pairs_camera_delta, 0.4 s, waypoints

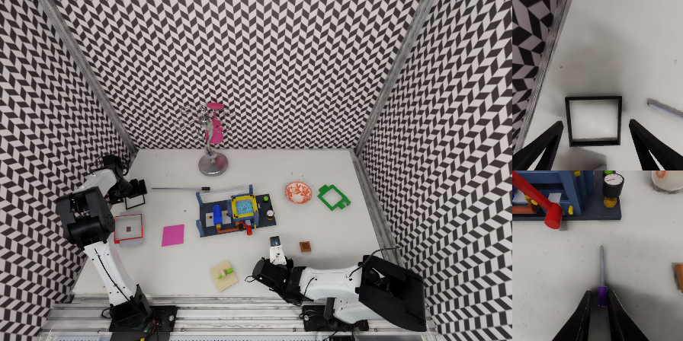R 64 325 852, -13 -6 99, 98 -13 12, 23. L -534 112 1017, -11 41 91, 92 -32 25, 89. Camera 880, -1 -63 -77

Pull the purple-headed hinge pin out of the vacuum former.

R: grip=+1 | L: position x=+1 y=+13 z=+6 rotation rx=-1.2 ry=+0.7 rz=-0.5 grip=+1
